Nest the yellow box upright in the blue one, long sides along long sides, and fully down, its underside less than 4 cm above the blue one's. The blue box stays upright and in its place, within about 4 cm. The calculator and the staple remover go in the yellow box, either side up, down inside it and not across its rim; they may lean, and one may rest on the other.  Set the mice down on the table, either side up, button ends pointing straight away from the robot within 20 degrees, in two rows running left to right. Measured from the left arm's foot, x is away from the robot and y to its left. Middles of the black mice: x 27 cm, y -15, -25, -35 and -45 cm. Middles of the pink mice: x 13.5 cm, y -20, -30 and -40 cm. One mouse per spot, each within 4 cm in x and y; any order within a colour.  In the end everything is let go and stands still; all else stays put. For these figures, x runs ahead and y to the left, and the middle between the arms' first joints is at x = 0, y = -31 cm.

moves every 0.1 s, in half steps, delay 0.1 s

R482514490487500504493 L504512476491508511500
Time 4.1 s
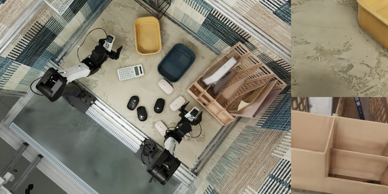C587 R572773251560532573579489440093 L448774351544550574585504447093

R463530480474500508493 L506526452483516520500
R427528471455496508500 L522526411473536535500
R400526464436494506500 L539514383468554542500
R373530456418486511500 L558494356463574545500
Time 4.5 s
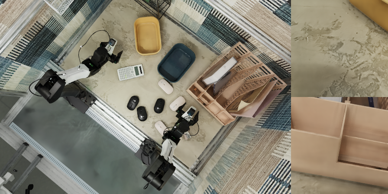C587 R564773250557540571581485443087 L449778343545561565579508439093

R366540446402484515500 L562488341459586546500
R361544438394482517500 L558500339457588542500
R354546425388480520500 L551514343460588536500
R349538418394478523500 L529534381470568527500
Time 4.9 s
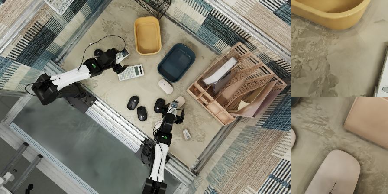C587 R539772251543567561590472467087 L463773322554577534546507411093

R351524417398478524500 L516542417479550518500
R348512419405476529500 L502528453487528510500
R345504425412474533500 L503510475493518504500
R354500434423474536500 L503502483497510503500
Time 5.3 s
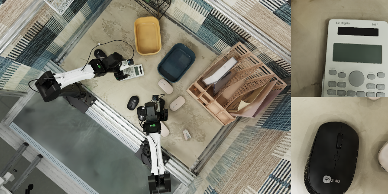C587 R513775247523592531597476499087 L466778311552584513524501403093

R362498442432476536500 L502502487497508503500
R401496457450482526500 L500502489497506503500
R432492471466488519500 L500502492
R469492474480496511500 L500500492
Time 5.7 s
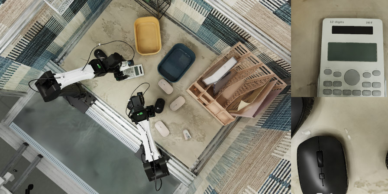C587 R493775245506599508598492517087 L466778310552585512522501402093

R486492480486500506500 L503498494
R493492482489500503500 L504494499
R496492484490500501500 L504494501
R497492486492500500500 L504496501
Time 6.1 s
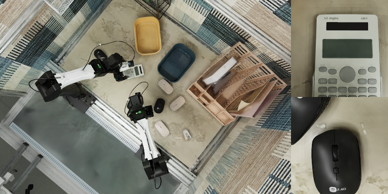C587 R490775243502600503598498519087 L466779309551586510520499402093

R497494489492500500500
R499494490494500500500
R499498493
R500500494
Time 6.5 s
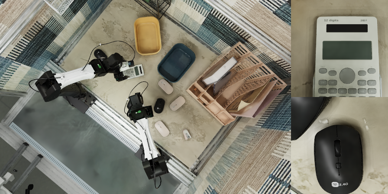C587 R490774242501600500598499519087 L466778309551585510520499402093

hold
hold
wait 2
R499530507504498501500
R496562513508498503500
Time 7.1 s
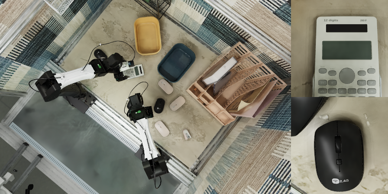C587 R490774241502600499598499519087 L466779309551585510520499402093

R497588503507496501500
R500600494503494500500
R499578499503494500500
R499558504504496501500
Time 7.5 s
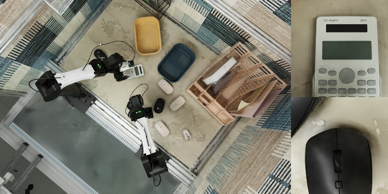C587 R490786240502600498598498519087 L466779309551585510520499402093

R499542507507496501500
R501540501504496501500
R503536497
R504534496
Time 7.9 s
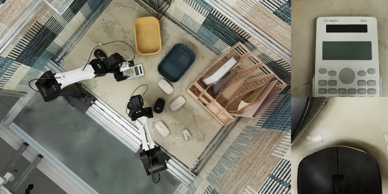C587 R490792240501600500598499519087 L466778309551585510520500402093

R503528494500496500483
R504524493499496499483
R506518492499496499467
R507514487496496499475
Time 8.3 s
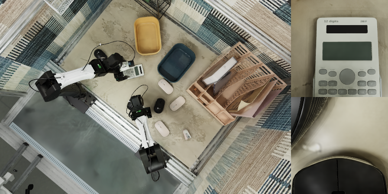C587 R490795241501600500598499519066 L467778309551585510520500402093

R509502483494496497485
R510490479493496496485
R510456479494496497485
R507422482
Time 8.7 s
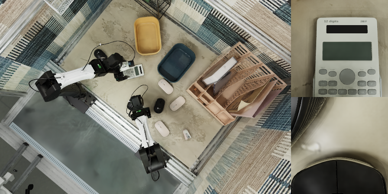C587 R490794240502600498598498520061 L467778309551585510520500402093

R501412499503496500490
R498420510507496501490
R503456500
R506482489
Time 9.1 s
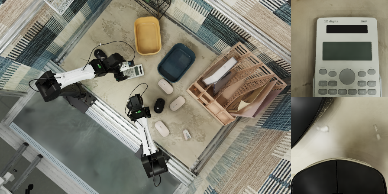C587 R489783242501600501598499520057 L467778309551585510520500402093

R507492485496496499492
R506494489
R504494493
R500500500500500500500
